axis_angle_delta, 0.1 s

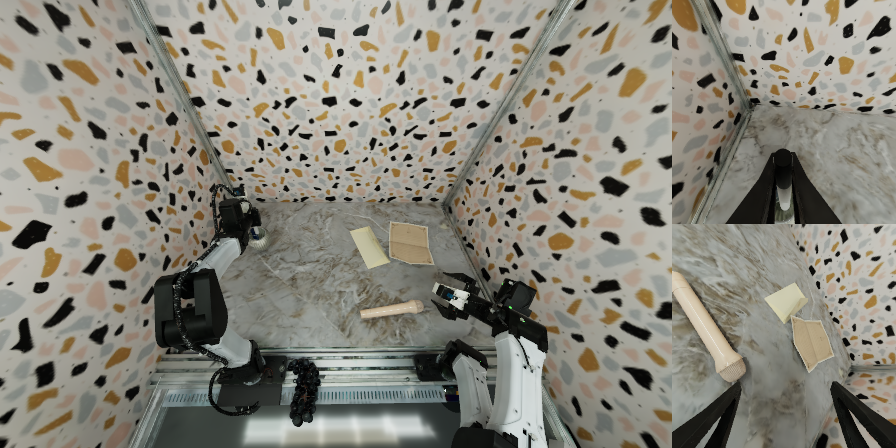R 198 -291 166, 71 40 -58, 71 -42 57, 94. L 501 385 214, 91 13 -40, 14 -99 0, 15. Camera -53 60 794, 64 -2 -77, -1 -100 1

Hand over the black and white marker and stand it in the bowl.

right position: -2.8 -2.7 -1.4; rotation: 0.04 0.76 -0.65 13.9; gripper: 9.4
left position: 0.4 -0.4 -3.1; rotation: 0.18 -0.62 -0.77 2.6; gripper: 0.0
